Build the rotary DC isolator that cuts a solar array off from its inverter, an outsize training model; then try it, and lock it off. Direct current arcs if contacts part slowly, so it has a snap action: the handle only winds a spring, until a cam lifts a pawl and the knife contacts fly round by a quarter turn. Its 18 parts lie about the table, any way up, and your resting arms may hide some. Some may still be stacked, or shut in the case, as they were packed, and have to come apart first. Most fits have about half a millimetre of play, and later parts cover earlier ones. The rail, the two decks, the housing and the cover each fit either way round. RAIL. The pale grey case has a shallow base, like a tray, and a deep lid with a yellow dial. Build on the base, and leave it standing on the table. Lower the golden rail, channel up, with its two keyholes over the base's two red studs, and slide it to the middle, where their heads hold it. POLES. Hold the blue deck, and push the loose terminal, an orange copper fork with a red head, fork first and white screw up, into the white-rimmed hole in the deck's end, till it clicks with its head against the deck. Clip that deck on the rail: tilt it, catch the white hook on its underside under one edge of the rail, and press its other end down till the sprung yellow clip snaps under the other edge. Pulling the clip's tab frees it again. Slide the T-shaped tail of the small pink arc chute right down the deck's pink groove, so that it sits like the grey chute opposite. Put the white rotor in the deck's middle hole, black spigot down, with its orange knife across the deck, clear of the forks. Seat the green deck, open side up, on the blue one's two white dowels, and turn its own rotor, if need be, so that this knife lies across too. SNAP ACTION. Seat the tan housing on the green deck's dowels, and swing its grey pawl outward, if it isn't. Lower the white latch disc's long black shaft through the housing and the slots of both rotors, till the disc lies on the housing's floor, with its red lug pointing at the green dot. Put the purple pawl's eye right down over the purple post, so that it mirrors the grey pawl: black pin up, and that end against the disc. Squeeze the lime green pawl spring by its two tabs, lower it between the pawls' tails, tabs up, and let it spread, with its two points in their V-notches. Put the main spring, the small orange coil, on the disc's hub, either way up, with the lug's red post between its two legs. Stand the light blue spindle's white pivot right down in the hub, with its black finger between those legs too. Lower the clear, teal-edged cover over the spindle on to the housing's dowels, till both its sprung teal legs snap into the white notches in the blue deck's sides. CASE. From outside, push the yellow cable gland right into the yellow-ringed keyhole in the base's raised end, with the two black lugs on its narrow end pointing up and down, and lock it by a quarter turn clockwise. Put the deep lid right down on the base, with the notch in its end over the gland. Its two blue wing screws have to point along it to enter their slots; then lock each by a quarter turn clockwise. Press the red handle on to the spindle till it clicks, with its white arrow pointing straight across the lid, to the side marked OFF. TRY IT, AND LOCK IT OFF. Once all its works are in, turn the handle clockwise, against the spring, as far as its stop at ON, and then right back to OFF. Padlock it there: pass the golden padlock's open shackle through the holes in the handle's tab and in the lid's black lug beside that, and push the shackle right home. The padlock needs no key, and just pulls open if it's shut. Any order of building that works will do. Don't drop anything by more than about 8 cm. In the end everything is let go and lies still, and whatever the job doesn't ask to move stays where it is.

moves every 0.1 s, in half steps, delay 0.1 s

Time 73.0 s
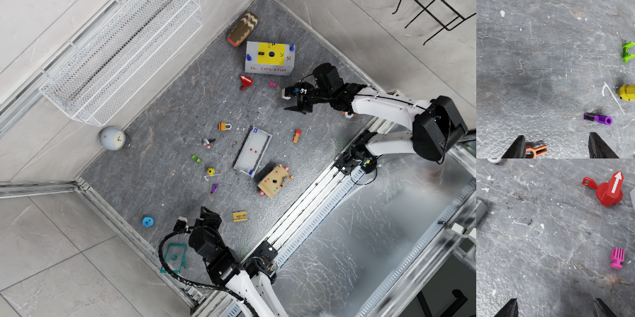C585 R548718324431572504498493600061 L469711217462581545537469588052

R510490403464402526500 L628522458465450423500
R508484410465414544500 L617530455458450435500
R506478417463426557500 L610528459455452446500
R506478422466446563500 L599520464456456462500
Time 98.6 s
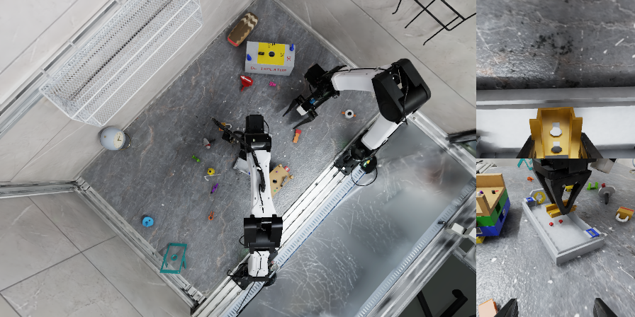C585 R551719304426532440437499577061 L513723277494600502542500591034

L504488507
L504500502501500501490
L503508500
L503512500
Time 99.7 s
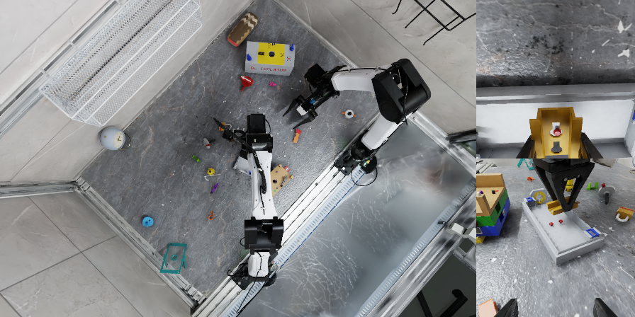C585 R551719304426532440437499577061 L513721279494600505542498591034

L500510497
L500506497
L500506500
L499506499
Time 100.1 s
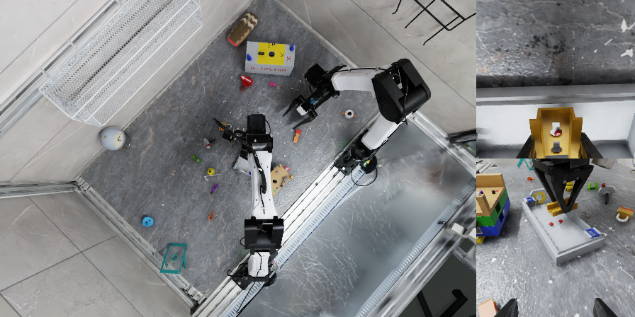C585 R551719304426532440437499577061 L513722278494600505542498591034

L501504499
L501504499
L500504497
L499504499
L499504499
L499504499
L499504499
L499504499
L500506500
L503508500
L503508500
L503510500
L503508500
L504508502
L504510502
L503514503
L503518503
L503520503
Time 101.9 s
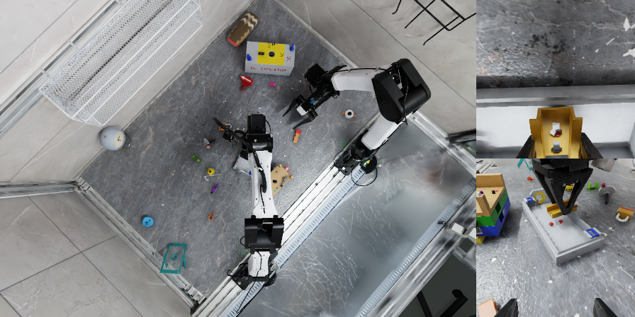C585 R551719304426532440437499577061 L513723279494600504542499591034

L503522500
L501522501
L503520500
L503518500
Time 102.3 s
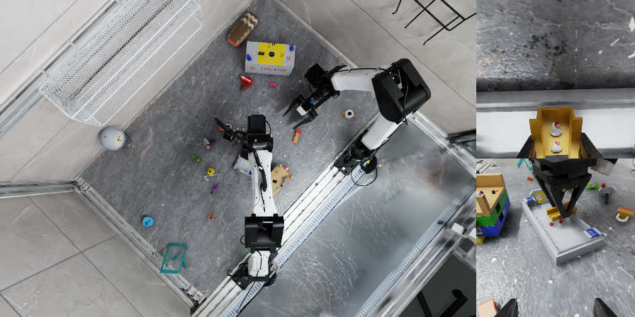C585 R551719304426532440437499577061 L513724278493600504542499591034

L503518500
L503518500
L503518500
L503518500
L504518502
L504518502
L504518502
L503518500
L504518502
L504518502
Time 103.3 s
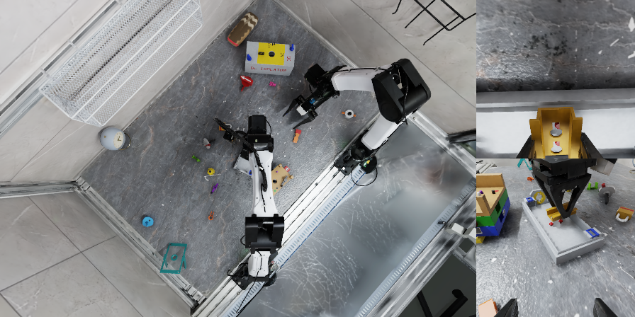C585 R551719304426532440437499577061 L513724278492600504542499591034

L504518502
L504518502
L504510499
L503502494
L502494493
L502486493
L502480493
L503472492
L503472492
L503474492
L506478497
L506482500
L508486503
L510490505
L508490503
L506490503
L504490502
L504490502
L504490502
L504490502
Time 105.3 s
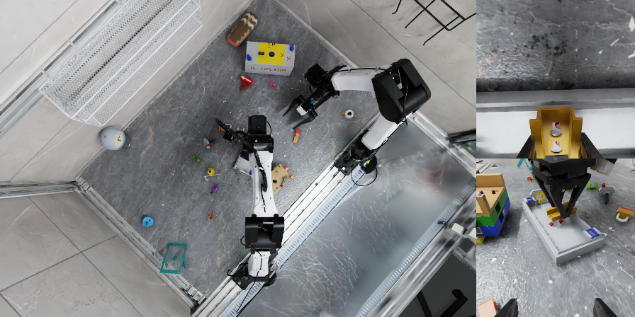C585 R551719304426532440437499577061 L513724278492600504542499591034

L503490503
L503492503
L501496501
hold
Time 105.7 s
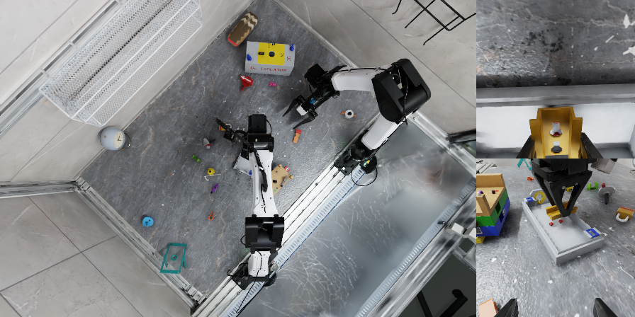C585 R551719304426532440437499577061 L514723279494600504542499591034

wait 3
L497496500499500499490
L494490500
L494484506500500497490
L495482510
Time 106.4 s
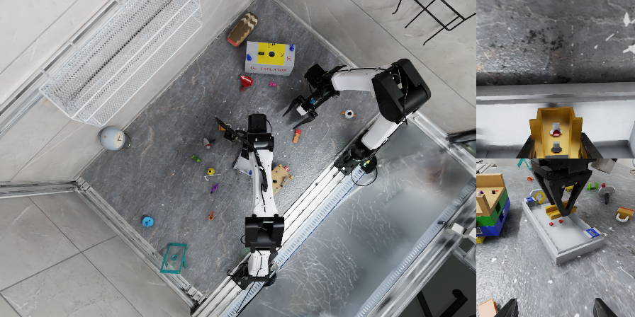C585 R551719304426532440437499577061 L514722279494600504542499591034

L494494506
L494506500
L493514493
L494512494
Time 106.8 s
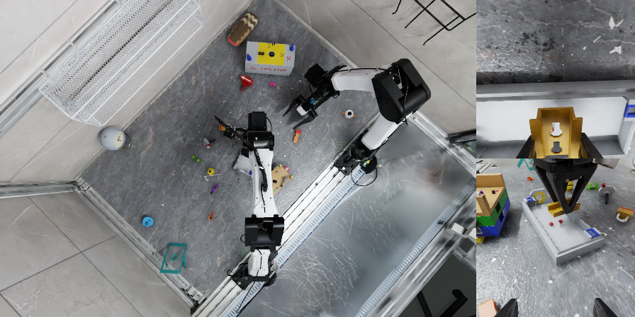C585 R551719304426532440437499577061 L515721280495600505542498591034

L494512494
L493510496
L493510496
L493510496
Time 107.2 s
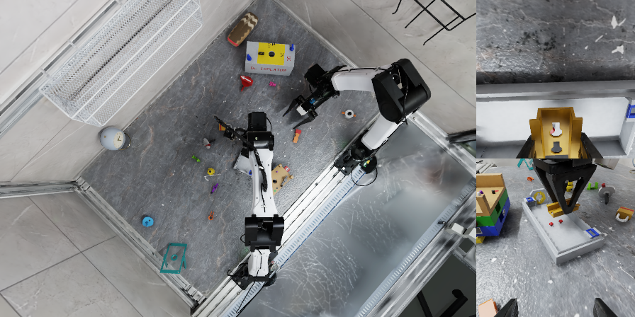C585 R551719304426532440437499577061 L514721280495600504542498591034

L494508497
L497504500
hold
hold
